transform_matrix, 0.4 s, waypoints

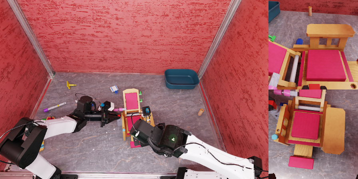R 174 -123 227, 61 13 -78, 26 -97 4, 88. L 292 20 138, 15 -95 -27, -99 -15 1, 11. Camera -117 -55 872, 63 -1 -78, 1 -100 2
right matrix: 0.752 0.256 0.608 0.174 0.222 -0.966 0.132 -0.123 0.621 0.035 -0.783 0.227; gripper: 0.088
left matrix: 0.051 -0.988 0.146 0.292 -0.269 -0.154 -0.951 0.020 0.962 0.010 -0.273 0.138; gripper: 0.011

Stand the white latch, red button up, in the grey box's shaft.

right matrix: 0.752 0.256 0.607 0.174 0.222 -0.966 0.132 -0.123 0.620 0.036 -0.784 0.227; gripper: 0.089
left matrix: 0.038 -0.989 0.143 0.294 -0.257 -0.148 -0.955 0.021 0.966 0.000 -0.260 0.138; gripper: 0.000
